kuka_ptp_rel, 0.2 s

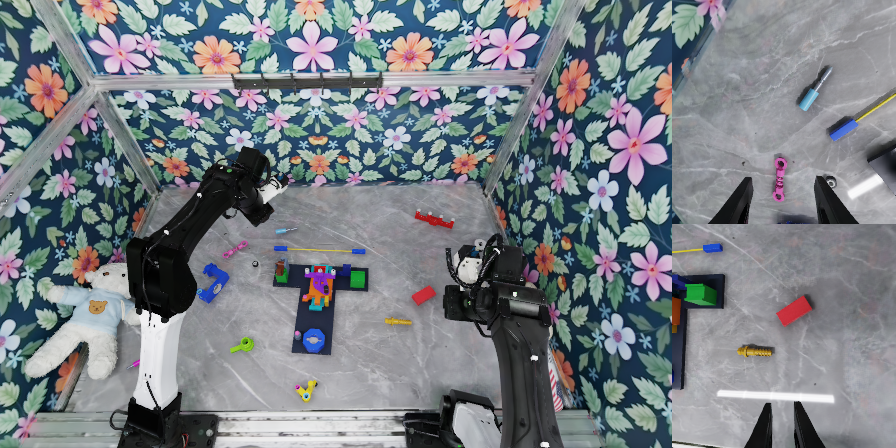R joints -13 54 54 -64 -17 -6, 218 -306 179, 45 18 -88, 0 -98 -20, 16. L joints -18 129 125 -62 -6 30, 512 154 141, 40 -2 -92, -68 -68 -28, 45. Camera -119 -67 883, 62 1 -78, 0 -100 -1

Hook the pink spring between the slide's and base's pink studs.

R: GRIP(15.1)
L: PTP_REL {A1 3.51, A2 3.44, A3 4.69, A4 -5.80, A5 1.73, A6 3.67}
L: GRIP(45.0)
